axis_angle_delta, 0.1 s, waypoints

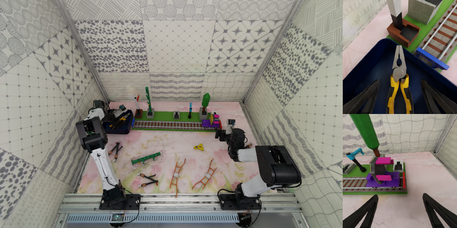R 394 -297 96, 92 2 -39, 0 -100 -5, 92. L 512 402 49, 46 -43 -78, -79 -61 -13, 83. Camera -135 44 878, 64 0 -76, 0 -100 0

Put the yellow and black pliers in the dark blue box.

right position: 0.0 0.0 0.0
left position: 0.2 -0.3 0.3; rotation: -0.97 -0.22 0.13 0.6; gripper: 8.4
